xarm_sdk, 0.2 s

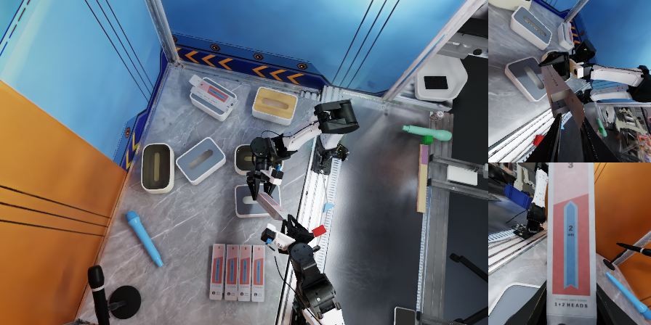R 234 -25 169, -12 99 -8, 86 15 49, 48. L 138 55 297, 34 -80 -50, -37 -60 71, 26. Camera 250 190 1299, 6 -28 -96, -98 -20 0
right.set_servo_cartesian([234.5, -25.0, 168.9, 99.6, -60.5, 178.7])
right.set_gripper_position(436)
left.set_servo_cartesian([137.8, 55.2, 296.9, 125.1, -30.0, 3.4])
left.set_gripper_position(234)

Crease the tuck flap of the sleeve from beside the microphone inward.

right.set_servo_cartesian([234.5, -25.0, 169.0, 99.5, -60.5, 178.8])
right.set_gripper_position(334)
left.set_servo_cartesian([137.3, 57.3, 313.9, 121.9, -32.2, 5.1])
left.set_gripper_position(219)
